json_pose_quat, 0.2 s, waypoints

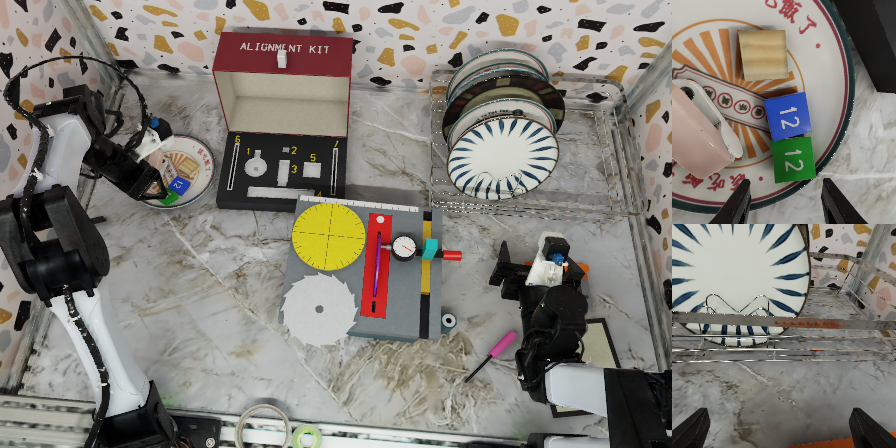R 351 -310 88, 96 -9 -26, -8 -100 5, 93. L 439 407 52, 9 -32 -94, -55 -81 22, 48. Camera -7 22 887, 43 2 -90, 8 -100 1
{"right": {"position": [0.351, -0.310, 0.088], "rotation": [0.046, 0.795, -0.015, 0.605], "gripper": 0.093}, "left": {"position": [0.439, 0.407, 0.052], "rotation": [0.142, 0.946, -0.277, 0.090], "gripper": 0.048}}

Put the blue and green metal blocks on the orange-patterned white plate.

{"right": {"rotation": [0.045, 0.795, -0.016, 0.605]}, "left": {"position": [0.440, 0.403, 0.041], "rotation": [0.112, 0.961, -0.235, 0.087]}}
